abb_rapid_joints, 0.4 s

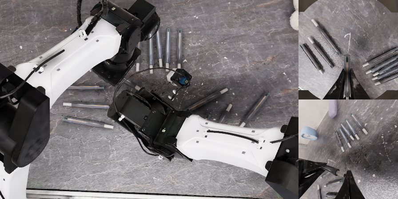R joints 61 106 59 -11 36 90, 289 11 71, 72 9 -69, -42 -73 -53, 0. L joints -36 122 98 -68 -12 -91, 347 92 77, 10 17 -98, 82 -57 -2, 13. Camera 6 13 838, 33 -1 -94, -2 -100 0
T_ROB_R: MoveAbsJ [60.9,106.2,58.9,-10.6,35.7,90.4], vmax, fine, tool0;
T_ROB_R: g_MoveTo 0.0;
T_ROB_L: MoveAbsJ [-36.1,122.3,98.4,-67.8,-11.6,-91.3], vmax, fine, tool0;
T_ROB_L: g_MoveTo 13.0;

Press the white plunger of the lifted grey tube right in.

T_ROB_R: MoveAbsJ [60.2,112.7,66.9,-12.5,35.1,89.6], vmax, fine, tool0;
T_ROB_L: MoveAbsJ [-36.0,122.4,98.5,-67.6,-11.4,-90.9], vmax, fine, tool0;
T_ROB_L: g_MoveTo 0.0;
